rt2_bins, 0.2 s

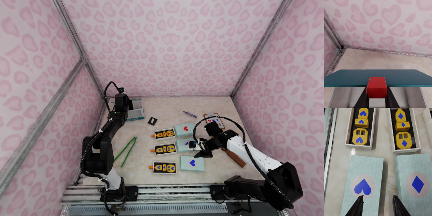R 189 -131 108, -3 57 -82, 100 4 0, 40. L 513 310 211, 88 14 -46, 16 -99 0, 22. Camera -112 66 893, 64 0 -77, -1 -100 0

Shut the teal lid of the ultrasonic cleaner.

0 128 128 128 128 128 128 145 128 128 128 128 128 128 199
